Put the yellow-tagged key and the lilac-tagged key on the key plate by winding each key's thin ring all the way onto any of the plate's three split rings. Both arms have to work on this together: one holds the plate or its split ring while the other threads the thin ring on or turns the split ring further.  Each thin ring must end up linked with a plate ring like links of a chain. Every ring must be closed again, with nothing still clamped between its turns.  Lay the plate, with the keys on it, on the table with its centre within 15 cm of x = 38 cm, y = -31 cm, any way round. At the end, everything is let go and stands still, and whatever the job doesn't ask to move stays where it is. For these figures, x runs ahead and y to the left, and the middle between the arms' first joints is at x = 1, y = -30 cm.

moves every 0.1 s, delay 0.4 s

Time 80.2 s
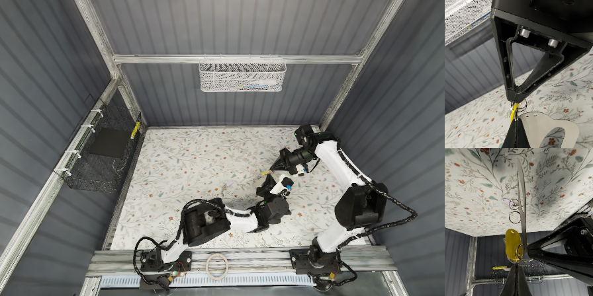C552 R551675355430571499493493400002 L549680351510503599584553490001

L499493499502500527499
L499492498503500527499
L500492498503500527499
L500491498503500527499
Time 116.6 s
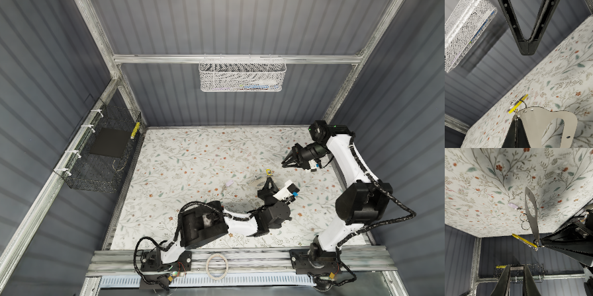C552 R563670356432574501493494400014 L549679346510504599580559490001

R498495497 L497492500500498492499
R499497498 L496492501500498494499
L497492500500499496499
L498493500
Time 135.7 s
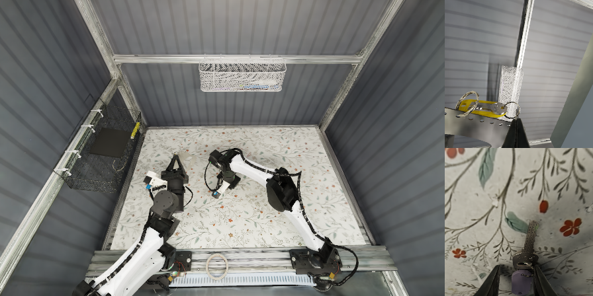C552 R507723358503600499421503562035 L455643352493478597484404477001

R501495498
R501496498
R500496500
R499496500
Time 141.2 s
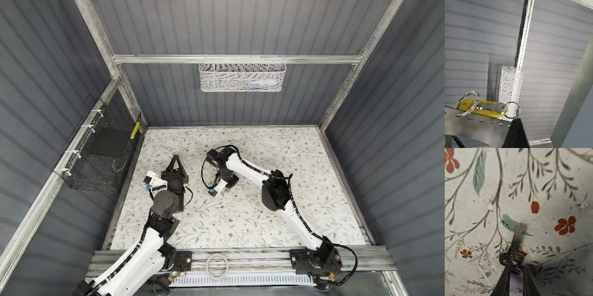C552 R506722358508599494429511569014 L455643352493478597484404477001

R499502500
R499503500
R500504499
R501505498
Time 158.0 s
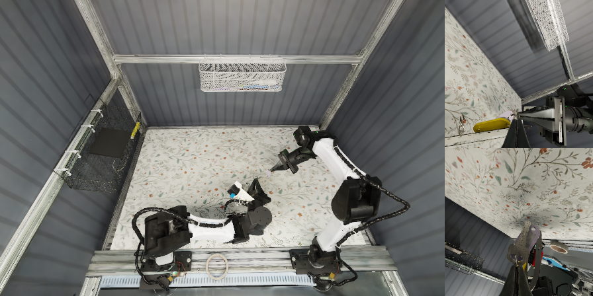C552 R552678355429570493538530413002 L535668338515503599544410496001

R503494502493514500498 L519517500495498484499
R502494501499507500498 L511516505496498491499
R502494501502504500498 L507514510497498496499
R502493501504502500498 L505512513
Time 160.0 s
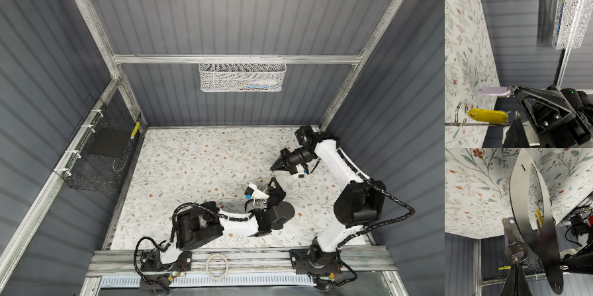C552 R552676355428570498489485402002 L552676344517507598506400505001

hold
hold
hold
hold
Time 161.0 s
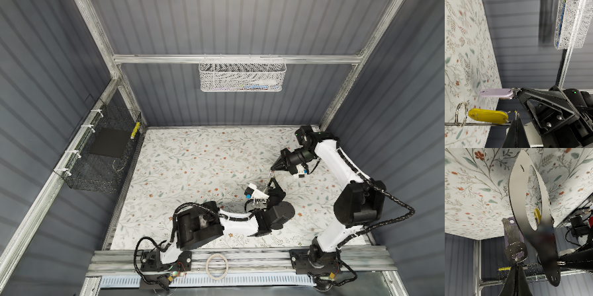C552 R553677356430572498489486402002 L552677344517507598508400506001

R504533519498496473499
R505533519498496473499
R505533519499496473499
R506534518499496473499
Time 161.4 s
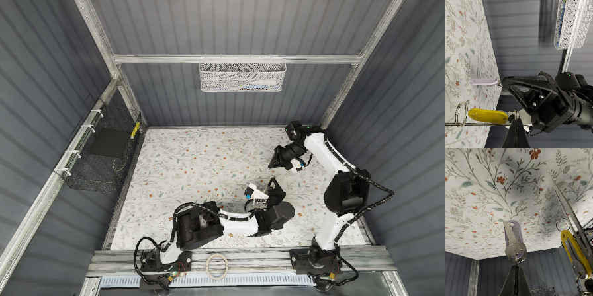C552 R552685363447584493492487401002 L552677344517507598508400506001

R509534517500495472499
R511533517501495472499
R522534512497496477499
R532534507493498482499
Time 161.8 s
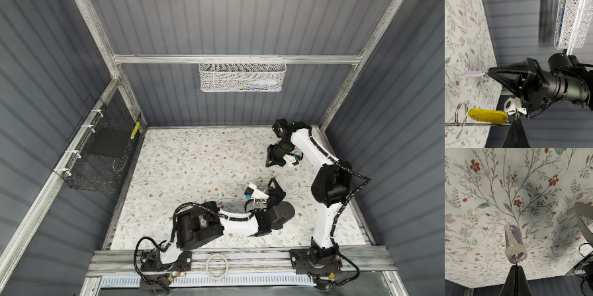C552 R552694370468594491495489401002 L552677344517507598508400506001

R531528503493499487499
R535525501495500491499
R535522501497499494499
R533523500498499495499
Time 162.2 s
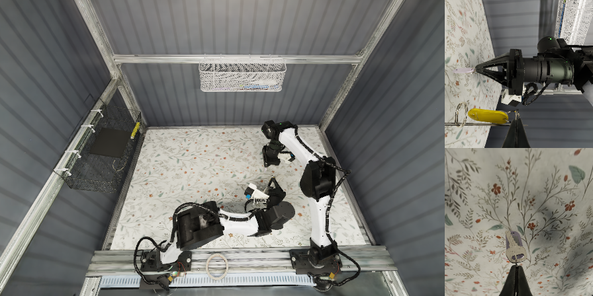C552 R554703375490599489499489401002 L552677344517507598508400506001

R521514503501498497499
R515512506503498497499
R512510506503498498499
R513509504503498498499
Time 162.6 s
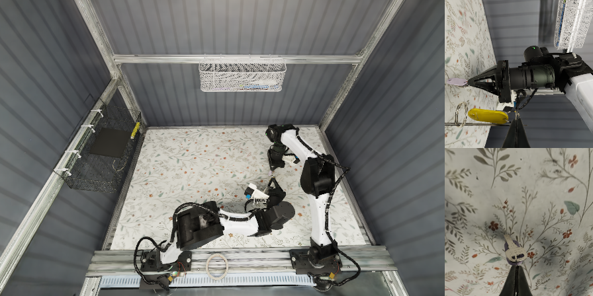C552 R564710374496598482496482402002 L552677344517507598508400506001

R513508504503499498499
R512505504503499498499
R509502505504499498499
R508501505503499498499
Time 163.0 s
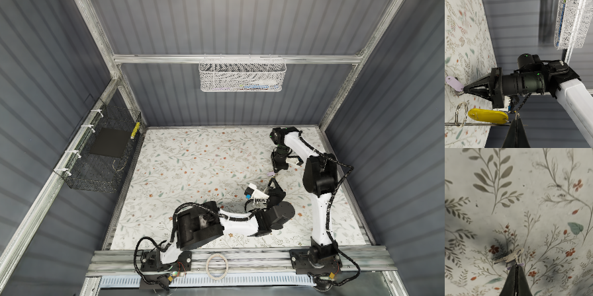C552 R569715374497598481497481402002 L552677344517507598508400506001

R509501504503499497499
R510502504503499497499
R508501503502499497499
R506499503502499498499
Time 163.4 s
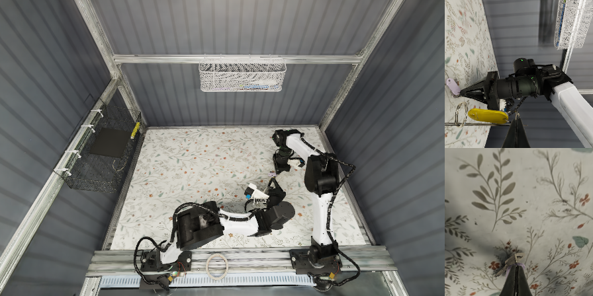C552 R572719374497598481497481402002 L552677344517507598508400506001

R504497503503499498499
R504497503503499498499
R504497503502500498499
R504497503502500497499
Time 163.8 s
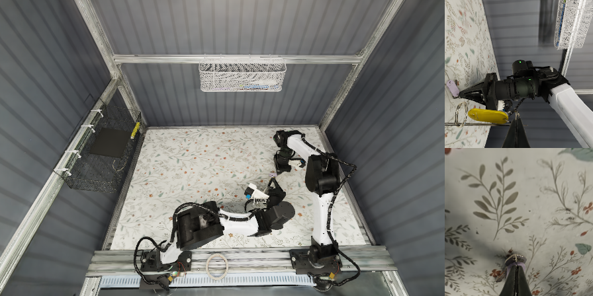C552 R574720374497598481498481402002 L552677344517507598508400506001

R503497503502500498499
R503497503
R501497502
R501498501
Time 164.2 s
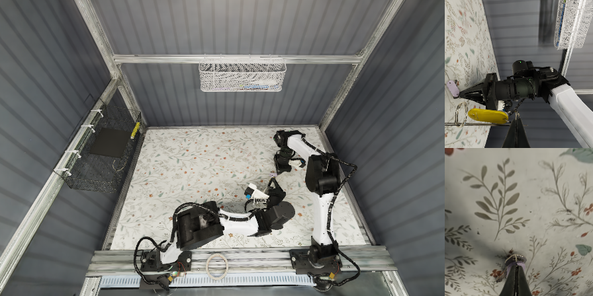C552 R574720374498598482498482402002 L552677344517507598508400506001

R500498500
hold
hold
hold
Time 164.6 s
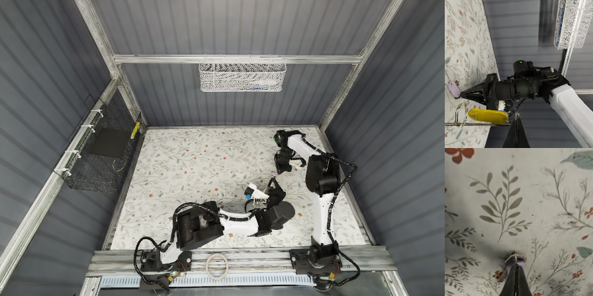C552 R575720375499599483498483401002 L552677344517507598508400506001

hold
hold
R500502499
R500503499
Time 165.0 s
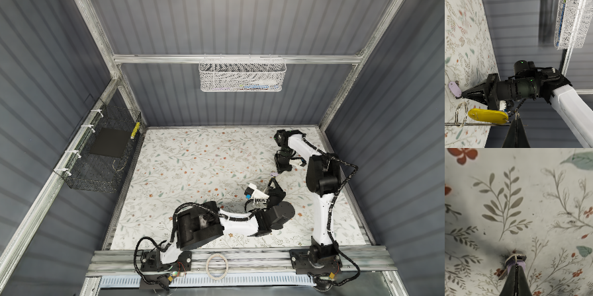C552 R575719375499599484498484401002 L552677344517507598508400506001

R499504499
R499504500
R499504500
R499504500
R499505500
R499505500
R499506500
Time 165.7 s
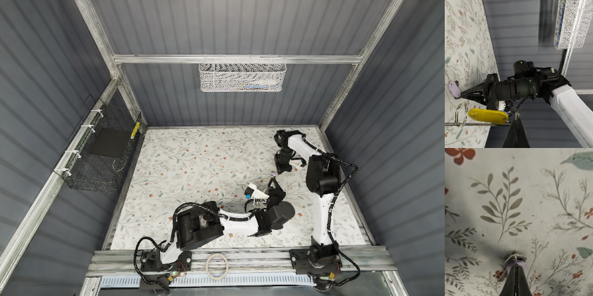C552 R575720375499599484498484401002 L552677344517507598508400506001

R499507500
R500500500
hold
hold
hold
R500500500500500500514
R500500500500500500507
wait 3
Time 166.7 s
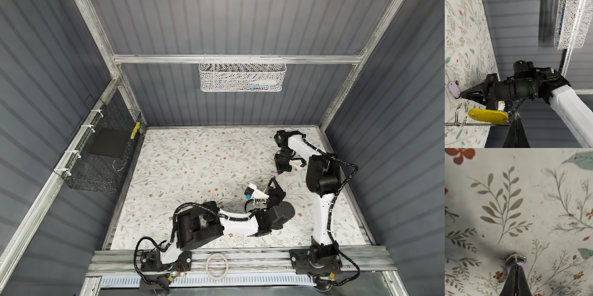C552 R575720375499599484498484401004 L552677344517507598508400506001

hold
hold
R499499500504500500500
R499497500508500500500
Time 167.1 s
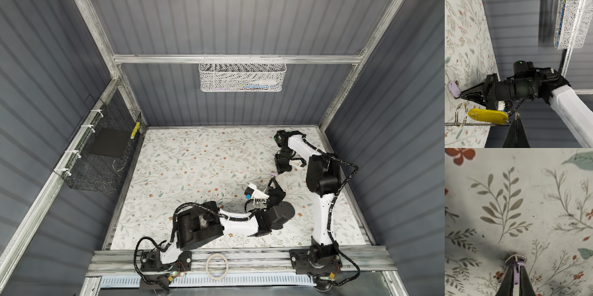C552 R575720375499599484498484401007 L552677344517507598508400506001

R499497500508500500500
R498496505507500500500
R497499508505500500500
R498503504
R498503502
R499503502
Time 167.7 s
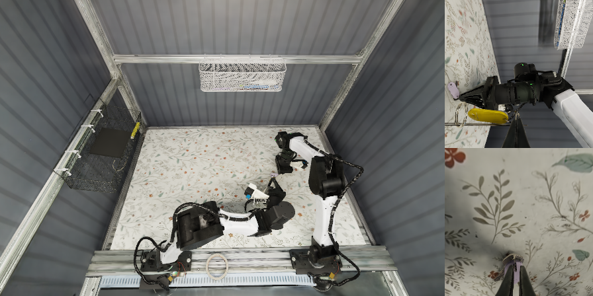C552 R575719373499599488498488401007 L552677344517507598508400506001

R499503501
R500503501
R500503500
R500503500
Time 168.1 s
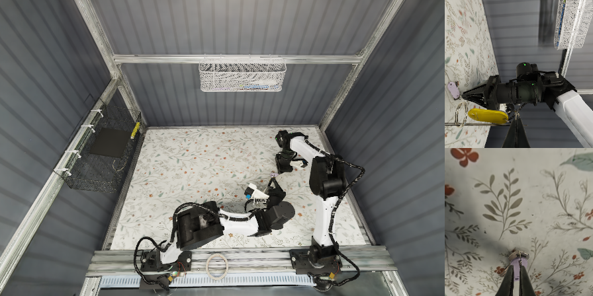C552 R575719374498600490498490400007 L552677344517507598508400506001

R500503500
R500503500
R500502499
R499502499
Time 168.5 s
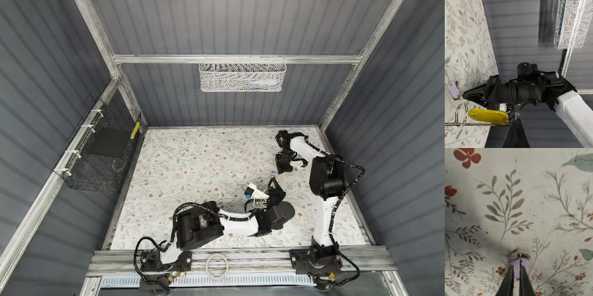C552 R575719375499600491498491400007 L552677344517507598508400506001

R500502499
R500502499
R500502499
R499502499
R499502499
R500502499
R500502499
R500502499
R499502499
R500502499
R500502499
R500502499
R499502499
R500499499
R500496499
R500496499
R499496499
R499496498499500500506
R500497496499500500506
R500497496
R500498497
R500498497
R500498497
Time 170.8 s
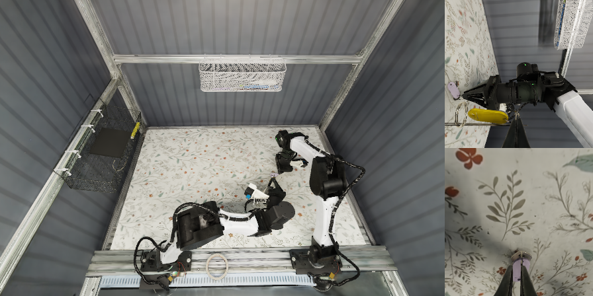C552 R575719375499600492497492400011 L552677344517507598508400506001

R500498497
R500498497
R500498497
R500498497
R500498497
R500498497
R500498498
R500498499
R500498500
R500498501
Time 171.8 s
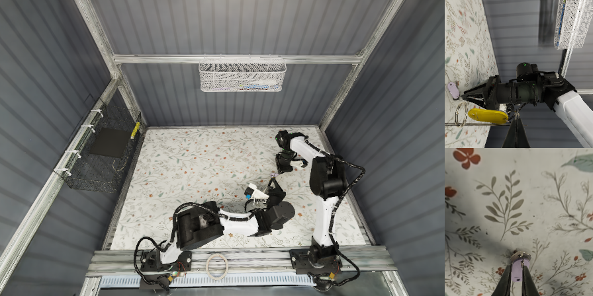C552 R575719375499600491497491400012 L552677344517507598508400506001

R499497503
R499496505
R499496505
R499496505
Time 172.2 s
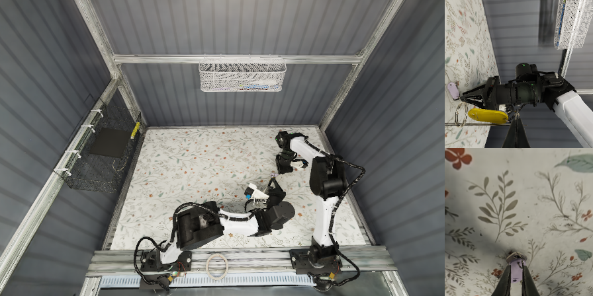C552 R576719373499599489497489401012 L552677344517507598508400506001

R499496505
R499496504
R499496504
R499496503
R500496503
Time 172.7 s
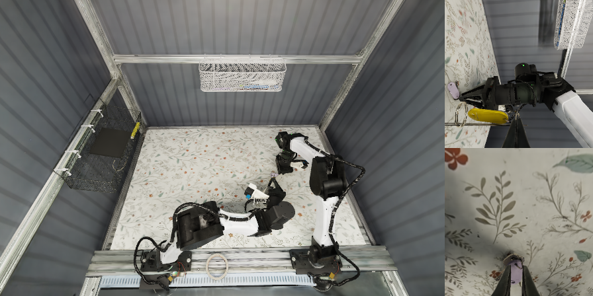C552 R576720373499599489497489401012 L552677344517507598508400506001

R500497502
R500497501
R500497501
R500498500
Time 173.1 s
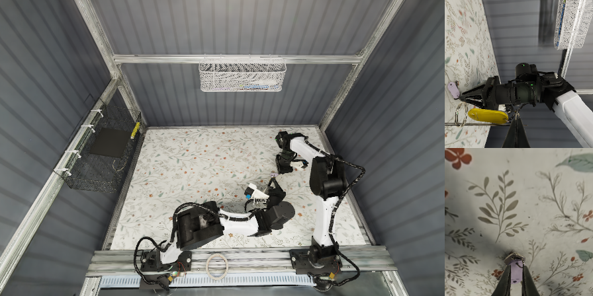C552 R575719374499599490497490401012 L552677344517507598508400506001

R500495500
R501494499
R501494498507499501500
R501496496513499503500
R501498495518498504500
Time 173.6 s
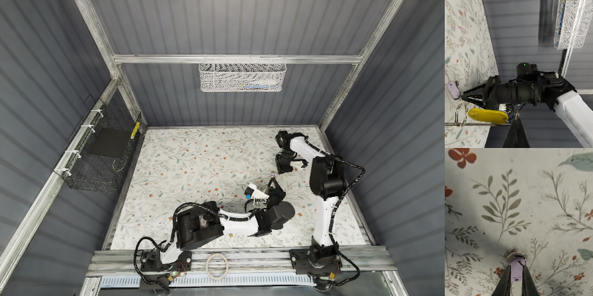C552 R575719374499600491497491400012 L552677344517507598508400506001

R500500501521497505500
R499504506523497506500
R499505508524496506500
R498505509525496506500
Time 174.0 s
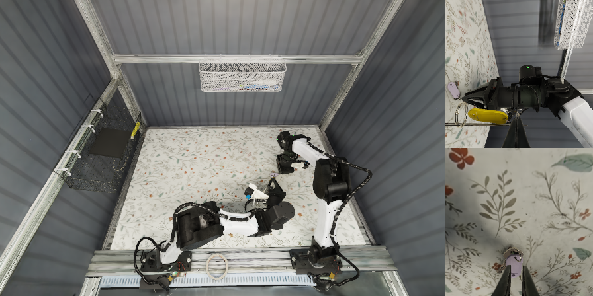C552 R576717372498600497497497400012 L552677344517507598508400506001

R497502511526496507500
R497500513526496507500
R497499513526495507500
R496501515520496506500
